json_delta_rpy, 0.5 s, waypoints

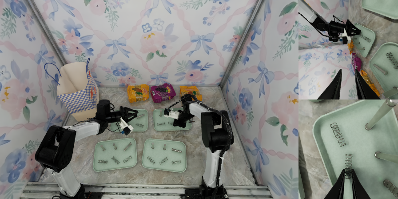R 403 -207 23, 12 39 -91, 94 -33 -1, 16. L 398 35 158, 29 -92 -25, -3 25 -97, 30. Camera -103 -56 878, 64 1 -76, -3 -100 -3

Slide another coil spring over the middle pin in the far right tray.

{"right": {"position": {"x": 0.0, "y": 8.3, "z": 77.3}, "rotation": {"roll": 2.4, "pitch": 1.7, "yaw": -5.9}, "grip": 0.00}, "left": {"position": {"x": 0.0, "y": 0.0, "z": -0.1}, "rotation": {"roll": 0.0, "pitch": -0.1, "yaw": 0.0}, "grip": 0.33}}
